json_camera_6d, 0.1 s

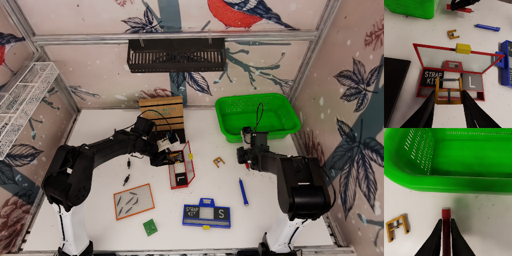R 229 109 986, -11 -1 99, 99 -11 11, 13. L -89 126 926, 69 38 62, 24 69 -69, 46. Camera 876, -1 -63 -77
{"right": {"position": [0.229, 0.109, 0.986], "rotation": [-0.111, -0.994, -0.025, 0.988, -0.113, 0.106], "gripper": 0.013}, "left": {"position": [-0.089, 0.126, 0.926], "rotation": [0.688, -0.618, -0.380, 0.235, 0.686, -0.689], "gripper": 0.046}}

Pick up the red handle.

{"right": {"position": [0.229, 0.109, 0.985], "rotation": [-0.111, -0.994, -0.023, 0.988, -0.112, 0.106], "gripper": 0.000}, "left": {"position": [-0.074, 0.130, 0.922], "rotation": [0.704, -0.542, -0.458, 0.178, 0.759, -0.626], "gripper": 0.000}}
